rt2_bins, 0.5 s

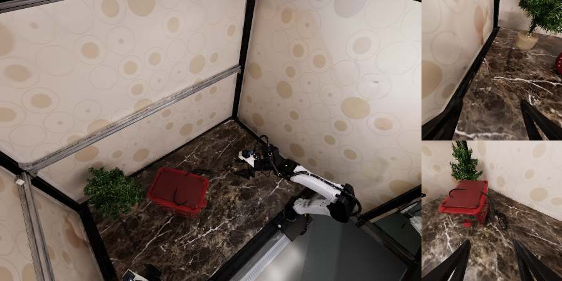R 318 -168 258, 67 62 -40, 67 -74 -3, 70. L 226 450 131, 78 24 -58, 31 -95 1, 95. Camera 8 247 1133, 47 -38 -80, -62 -79 1

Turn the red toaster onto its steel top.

0 128 128 128 128 128 128 66 128 128 128 128 128 128 0
